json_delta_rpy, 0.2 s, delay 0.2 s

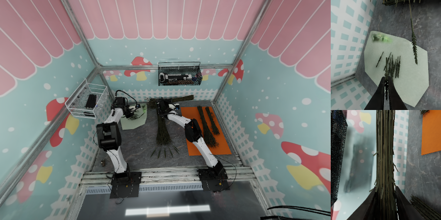R 580 -43 178, 84 -52 -18, -26 -9 -96, 37. L 499 315 126, 55 -20 -81, -80 -40 -45, 6. Camera -126 55 884, 65 -4 -76, -5 -100 2

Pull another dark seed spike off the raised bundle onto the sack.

{"right": {"position": {"x": -1.0, "y": 1.0, "z": -0.2}, "rotation": {"roll": 0.0, "pitch": -0.1, "yaw": -0.2}, "grip": 0.00}, "left": {"position": {"x": -0.3, "y": -0.3, "z": 2.1}, "rotation": {"roll": -0.1, "pitch": -0.2, "yaw": 0.0}, "grip": 0.00}}
